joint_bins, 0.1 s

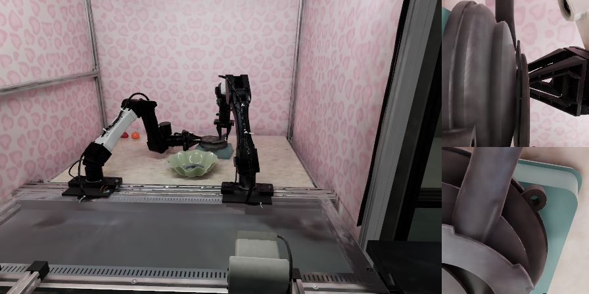R joints 16 125 110 -74 -2 15, 407 -181 96, -1 4 -100, 2 -100 -4, 27. L joints -28 143 68 80 56 -95, 399 -60 83, 12 -99 4, 0 5 100, 15. Camera -998 -292 536, 94 8 -33, 9 -100 0

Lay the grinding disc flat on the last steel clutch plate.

127 127 136 118 128 127 74 129 128 127 129 129 128 60
